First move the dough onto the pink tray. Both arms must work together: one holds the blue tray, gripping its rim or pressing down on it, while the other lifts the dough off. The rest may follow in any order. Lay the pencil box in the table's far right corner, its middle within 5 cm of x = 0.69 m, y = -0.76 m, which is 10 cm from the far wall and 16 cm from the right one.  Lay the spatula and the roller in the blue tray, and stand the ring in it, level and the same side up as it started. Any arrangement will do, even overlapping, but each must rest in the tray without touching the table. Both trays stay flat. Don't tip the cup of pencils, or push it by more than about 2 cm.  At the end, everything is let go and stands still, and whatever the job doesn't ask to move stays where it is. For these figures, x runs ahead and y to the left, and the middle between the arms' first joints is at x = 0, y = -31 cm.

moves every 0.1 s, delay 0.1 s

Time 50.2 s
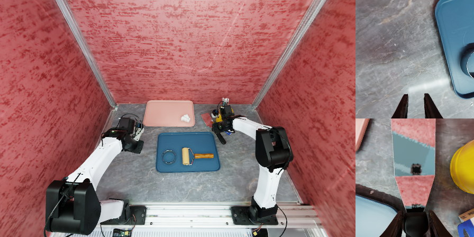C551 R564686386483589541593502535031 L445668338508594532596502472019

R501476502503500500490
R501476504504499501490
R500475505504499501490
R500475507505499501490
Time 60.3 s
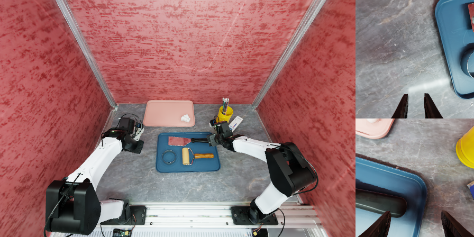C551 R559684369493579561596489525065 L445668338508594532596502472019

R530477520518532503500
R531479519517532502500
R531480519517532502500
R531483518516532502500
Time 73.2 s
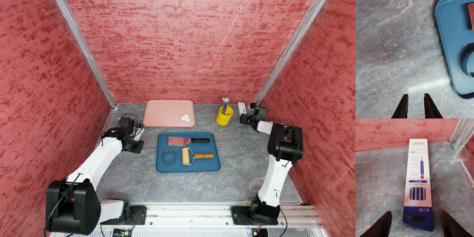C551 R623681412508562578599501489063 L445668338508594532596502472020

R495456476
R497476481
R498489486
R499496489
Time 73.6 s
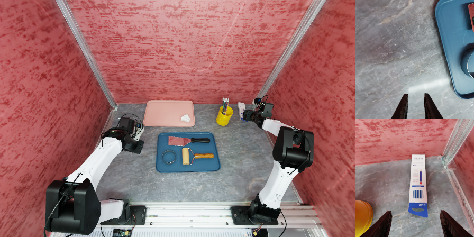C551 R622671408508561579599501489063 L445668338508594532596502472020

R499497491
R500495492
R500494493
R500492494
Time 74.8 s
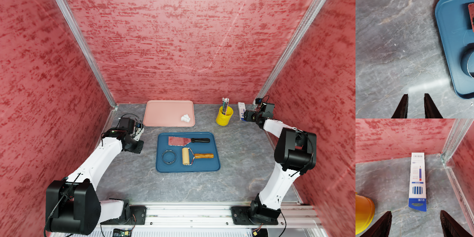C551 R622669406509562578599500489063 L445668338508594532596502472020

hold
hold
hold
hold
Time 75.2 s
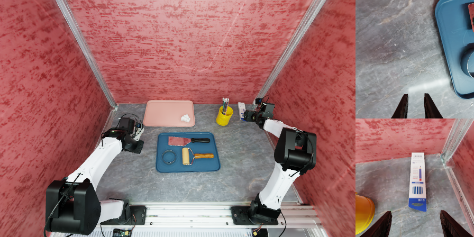C551 R622669406509562578599500489063 L445668338508594532596502472020

hold
hold
hold
hold
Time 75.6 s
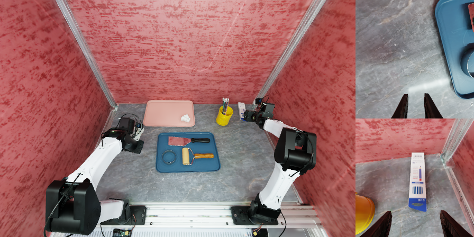C551 R622669406509562578599500489063 L445668338508594532596502472020

done
